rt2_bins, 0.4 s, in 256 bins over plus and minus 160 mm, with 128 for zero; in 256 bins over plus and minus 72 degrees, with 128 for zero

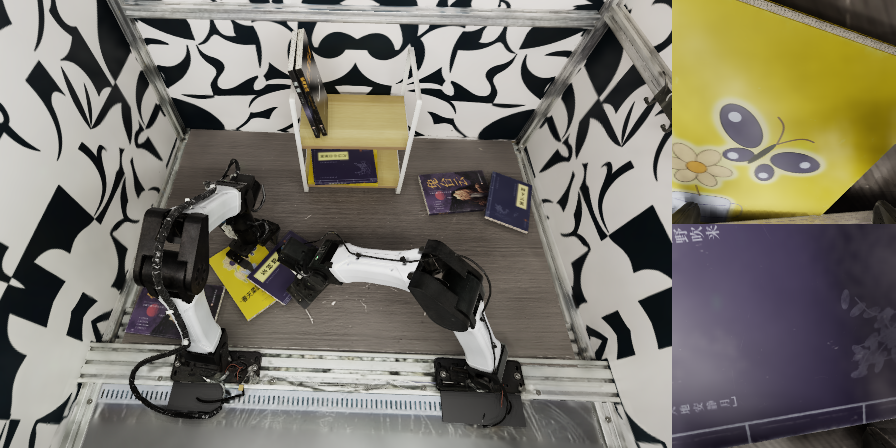R 204 102 14, 16 20 -97, 78 -63 0, 76. L 283 237 25, -13 -19 -97, 84 -54 -1, 90. Camera -125 38 904, 50 0 -86, 3 -100 2

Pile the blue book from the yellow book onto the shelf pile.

0 126 129 139 133 142 132 40 128 128 128 128 128 128 2
